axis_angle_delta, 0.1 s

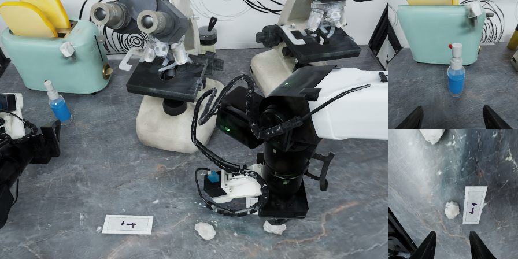R 178 -135 74, -2 -7 -100, 99 -11 -1, 45. L 393 327 75, 97 -7 -23, -7 -100 1, 72. Camera -59 3 553, 66 -1 -75, -4 -100 -2

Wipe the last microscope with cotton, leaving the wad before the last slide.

right position: 0.2 0.1 0.3; rotation: 0.32 -0.94 0.10 0.9; gripper: 4.5
left position: 0.0 0.0 0.0; rotation: -0.41 0.81 -0.41 0.1; gripper: 7.2
